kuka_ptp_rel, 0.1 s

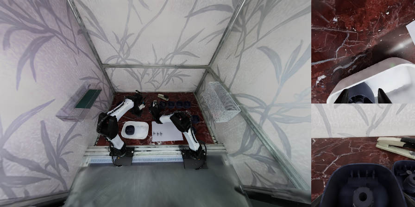R joints 48 130 75 33 42 17, 455 43 89, 96 7 -28, 6 -100 -3, 84. L joints -19 95 78 -69 0 10, 294 197 140, 6 -3 -100, -50 -86 0, 38. Camera -140 32 867, 63 0 -78, 3 -100 2

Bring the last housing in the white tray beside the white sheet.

R: PTP_REL {A1 0.00, A2 0.13, A3 -0.07, A4 0.22, A5 0.06, A6 -0.20}
R: GRIP(77.7)
L: PTP_REL {A1 -0.04, A2 -0.03, A3 -0.07, A4 0.05, A5 -0.01, A6 -0.04}
L: GRIP(38.2)
